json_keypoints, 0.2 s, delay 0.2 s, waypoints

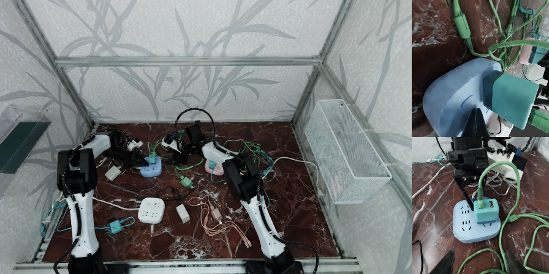R 455 101 82, 2 87 -50, 100 -6 -7, 60. L 445 211 41, 1 -76 -65, 2 -65 76, 0. Camera -113 -64 902, 64 -1 -77, -1 -100 0
{"right": {"points": [452.2, -2.9, 141.6, 415.1, 103.8, 84.7, 494.9, 98.6, 79.4]}, "left": {"points": [444.6, 302.1, 118.8, 445.7, 204.6, 48.2, 445.3, 217.6, 33.1]}}

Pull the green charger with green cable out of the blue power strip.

{"right": {"points": [471.5, 12.2, 110.5, 426.9, 124.3, 72.1, 507.9, 125.9, 68.1]}, "left": {"points": [439.7, 303.0, 96.5, 436.2, 210.3, 19.8, 434.9, 224.3, 5.6]}}
